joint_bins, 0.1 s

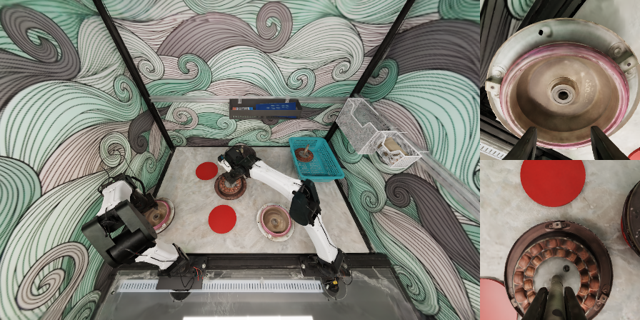R joints 47 133 124 -51 0 0, 387 116 132, 34 37 -87, 74 -68 0, 15. L joints 42 93 67 -64 0 0, 207 491 101, 0 0 -100, 67 -74 0, 56. Camera -55 60 795, 65 0 -76, 0 -100 0

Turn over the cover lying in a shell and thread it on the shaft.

127 129 128 129 128 127 2 128 132 123 137 128 128 159
